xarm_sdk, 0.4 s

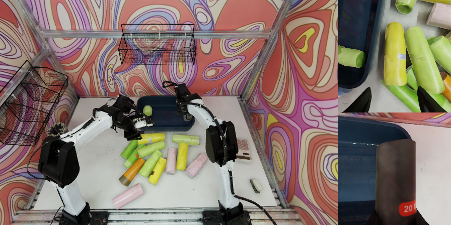R 525 -163 121, 53 -12 -84, -1 -99 14, 34. L 372 91 131, 20 -38 -90, -97 -19 -14, 63. Camera -119 -61 885, 63 0 -77, -1 -100 0
right.set_servo_cartesian([524.6, -163.5, 120.9, 170.6, -31.7, 4.5])
right.set_gripper_position(313)
left.set_servo_cartesian([372.5, 91.4, 130.6, -171.4, -24.0, -82.4])
left.set_gripper_position(582)

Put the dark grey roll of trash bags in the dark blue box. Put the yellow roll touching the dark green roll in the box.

right.set_servo_cartesian([543.9, -160.1, 110.1, 171.0, -32.9, 4.8])
right.set_gripper_position(0)
left.set_servo_cartesian([378.7, 75.9, 119.1, -174.8, -23.8, -80.2])
left.set_gripper_position(589)
